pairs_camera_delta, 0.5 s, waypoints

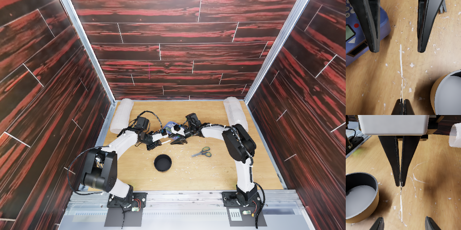R -8 156 877, -90 41 12, -25 -73 63, 43. L -81 179 865, 59 39 70, 26 73 -63, 0. Camera 876, -1 -63 -77

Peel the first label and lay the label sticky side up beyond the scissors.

R: position x=+1 y=+1 z=+0 rotation rx=-0.4 ry=+0.2 rz=-0.1 grip=-43
